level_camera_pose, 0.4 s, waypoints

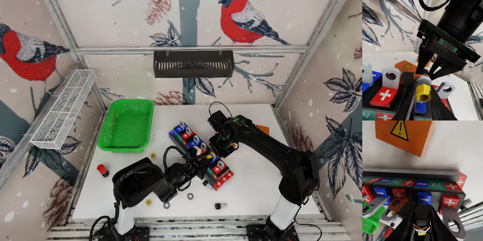R 164 744 425, -12 98 12, 59 17 -79, 26. L 124 747 397, 80 -1 60, 57 -31 -76, 24. Camera 887, 0 77 64, 100 0 0
R541686356488598512559517421026 L531687349580499560557469424024

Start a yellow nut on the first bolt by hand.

R541686356488598512559517421000 L532687349579499561551557436000
